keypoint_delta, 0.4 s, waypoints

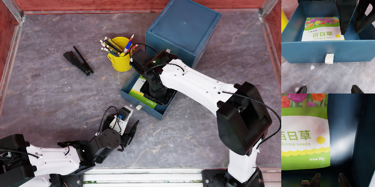R 51 754 296, 2 100 1, 86 -1 -51, 22. L -47 768 226, 49 46 74, 83 1 -56, 56. Camera 822, -1 92 39, 100 1 0

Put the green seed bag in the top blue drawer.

R497535499493499497502499495 L500500500504500497496500502
